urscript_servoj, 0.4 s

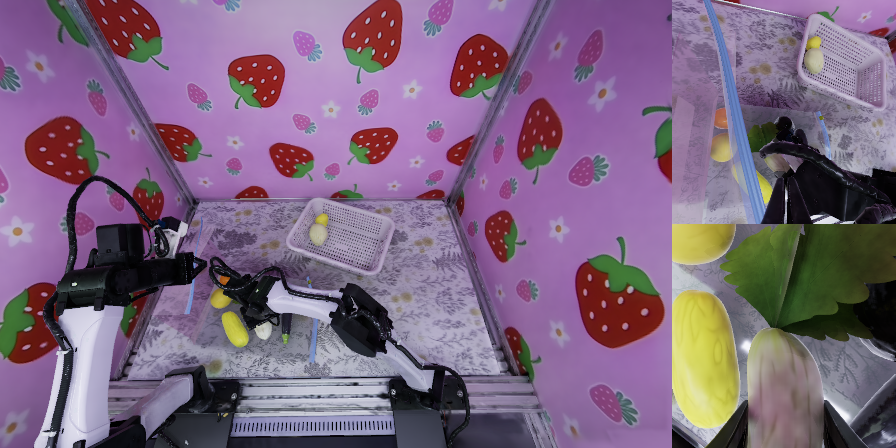R joints 67 132 109 -49 0 34, 206 174 60, 13 28 -95, 55 -82 -17, 50. L joints 7 59 79 -73 25 0, 239 265 318, 59 -36 -72, -14 -93 34, 3. Camera -110 -59 900, 63 -1 -78, -1 -100 0
servoj([1.1758, 2.2997, 1.9054, -0.8571, 0.0086, 0.5954]) # right
rq_move(117) # right
servoj([0.1192, 1.0275, 1.3814, -1.2673, 0.4352, -0.0061]) # left
rq_move(247) # left

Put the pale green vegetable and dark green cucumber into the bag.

servoj([1.1808, 2.3314, 1.8901, -0.8349, 0.0198, 0.5974]) # right
rq_move(72) # right
rq_move(255) # left
